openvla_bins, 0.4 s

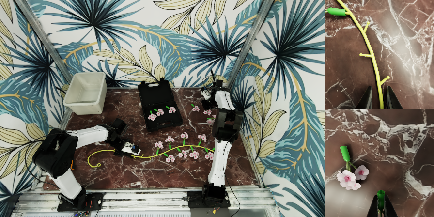R 288 -8 1058, -12 31 94, 95 -26 20, 9. L -173 260 882, 51 66 55, -35 74 -57, 23. Camera 880, 1 -60 -80

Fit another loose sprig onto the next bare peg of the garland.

105 143 106 124 122 125 9 126 130 128 127 123 121 48
